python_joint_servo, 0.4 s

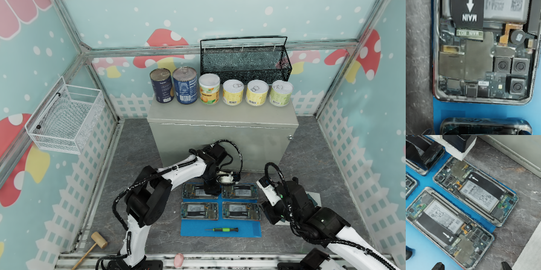R joints 36 47 37 -39 0 0, 206 -160 153, 54 37 -75, 57 -82 0, 41. L joints -41 120 88 -48 9 50, 315 7 34, 2 -24 -97, -100 -1 -1, 57. Camera -91 35 908, 62 3 -78, 2 -100 -3
right.servo_j([0.632, 0.814, 0.650, -0.683, 0.008, 0.006])
right.gripper.move(0.041)
left.servo_j([-0.714, 2.087, 1.530, -0.833, 0.166, 0.869])
left.gripper.move(0.057)

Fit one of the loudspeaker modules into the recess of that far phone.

right.gripper.move(0.040)
left.servo_j([-0.712, 2.086, 1.512, -0.817, 0.178, 0.875])
left.gripper.move(0.053)
